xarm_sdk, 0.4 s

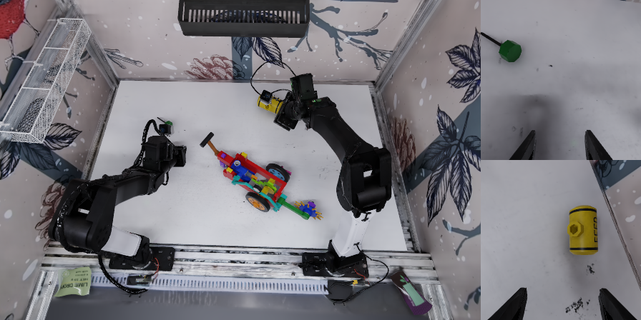R 483 -138 141, 55 28 -79, 81 -42 42, 67. L 373 229 56, 77 -14 -62, -6 -99 15, 44. Camera -100 -22 908, 45 3 -89, 4 -100 -1
right.set_servo_cartesian([483.1, -138.4, 141.3, 152.1, -27.2, 76.1])
right.set_gripper_position(606)
left.set_servo_cartesian([373.1, 229.2, 56.1, 166.6, -50.5, 7.2])
left.set_gripper_position(397)

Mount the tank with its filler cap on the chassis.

right.set_servo_cartesian([547.1, -140.8, 96.8, 144.9, -25.5, 80.0])
right.set_gripper_position(616)
left.set_servo_cartesian([405.1, 241.6, 62.6, 168.2, -50.0, 22.6])
left.set_gripper_position(402)
